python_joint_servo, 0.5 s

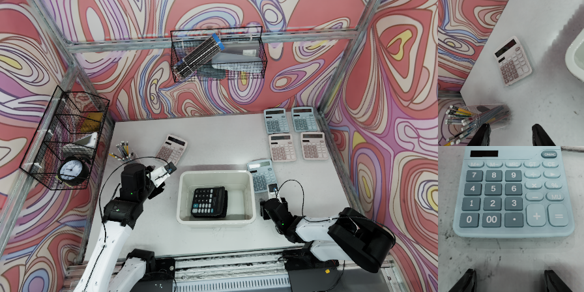R joints 42 75 6 24 27 25, 238 -191 13, 77 8 -63, 10 -99 0, 55. L joints -13 50 49 -34 -3 51, 289 245 236, 79 -14 -60, -57 -53 -63, 35. Camera -128 24 997, 56 -2 -83, -6 -100 -2
right.servo_j([0.725, 1.312, 0.101, 0.420, 0.467, 0.432])
right.gripper.move(0.055)
left.servo_j([-0.224, 0.878, 0.851, -0.600, -0.045, 0.888])
left.gripper.move(0.035)

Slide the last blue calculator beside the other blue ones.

right.servo_j([0.602, 1.502, 0.164, 0.686, 0.391, 0.305])
right.gripper.move(0.057)
left.gripper.move(0.036)
